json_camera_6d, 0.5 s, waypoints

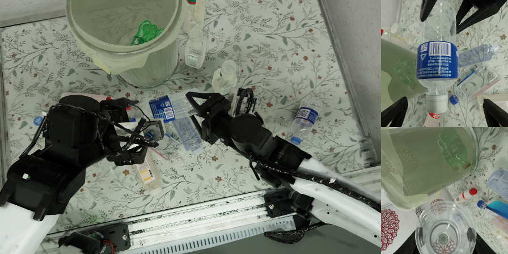R 6 -52 588, -71 -52 47, 9 60 80, 58. L -117 -7 555, 45 -32 83, 22 94 24, 93. Camera 771, 0 -17 -98
{"right": {"position": [0.006, -0.052, 0.588], "rotation": [0.697, -0.608, 0.380, 0.085, 0.596, 0.798], "gripper": 0.058}, "left": {"position": [-0.117, -0.007, 0.555], "rotation": [0.864, -0.074, -0.498, 0.221, 0.945, 0.242], "gripper": 0.093}}

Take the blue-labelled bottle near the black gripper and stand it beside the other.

{"right": {"position": [0.005, -0.052, 0.588], "rotation": [0.696, -0.609, 0.381, 0.083, 0.595, 0.800], "gripper": 0.048}, "left": {"position": [-0.105, -0.012, 0.538], "rotation": [0.811, -0.043, -0.583, 0.244, 0.931, 0.271], "gripper": 0.094}}
